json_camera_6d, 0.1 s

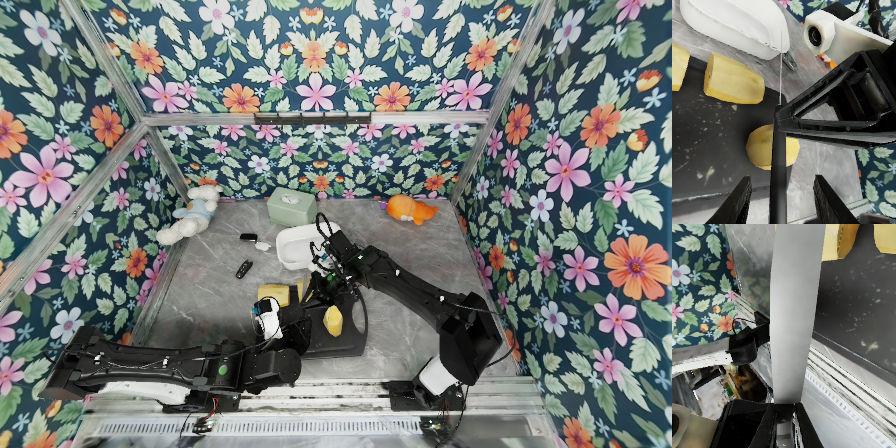R -80 213 730, -74 60 31, 64 47 60, 13. L -85 255 698, 42 -27 86, 75 -43 -50, 46. Camera 889, -1 -63 -78
{"right": {"position": [-0.080, 0.213, 0.730], "rotation": [-0.212, -0.642, 0.736, 0.644, 0.475, 0.600], "gripper": 0.013}, "left": {"position": [-0.085, 0.255, 0.698], "rotation": [-0.512, -0.859, -0.020, 0.747, -0.434, -0.503], "gripper": 0.046}}

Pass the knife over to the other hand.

{"right": {"position": [-0.080, 0.213, 0.730], "rotation": [-0.212, -0.642, 0.736, 0.644, 0.475, 0.600], "gripper": 0.006}, "left": {"position": [-0.086, 0.253, 0.708], "rotation": [-0.505, -0.861, -0.055, 0.764, -0.416, -0.493], "gripper": 0.045}}
